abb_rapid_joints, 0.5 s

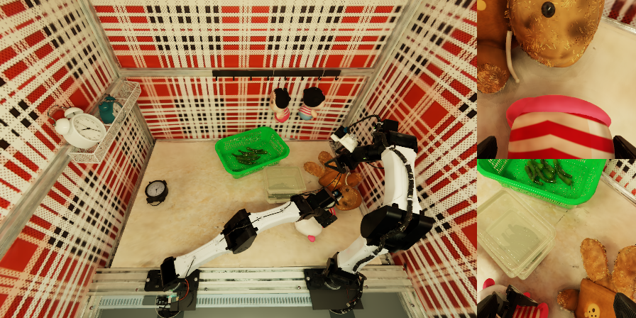R joints -20 97 109 -81 -36 -58, 372 -327 293, 46 48 -75, 71 -70 -1, 94. L joints -70 158 148 -34 -2 -5, 259 -335 62, 28 -66 -70, -90 -43 4, 94. Camera -118 59 880, 64 -1 -77, -1 -100 1
T_ROB_R: MoveAbsJ [-19.9,97.4,108.7,-81.1,-36.4,-57.8], vmax, fine, tool0;
T_ROB_R: g_MoveTo 93.9;
T_ROB_L: MoveAbsJ [-69.8,158.4,148.3,-33.8,-1.9,-4.8], vmax, fine, tool0;
T_ROB_L: g_MoveTo 93.8;

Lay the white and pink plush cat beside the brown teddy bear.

T_ROB_R: g_MoveTo 95.0;
T_ROB_L: MoveAbsJ [-70.1,144.6,127.3,-26.9,-3.3,-4.8], vmax, fine, tool0;
T_ROB_L: g_MoveTo 95.0;
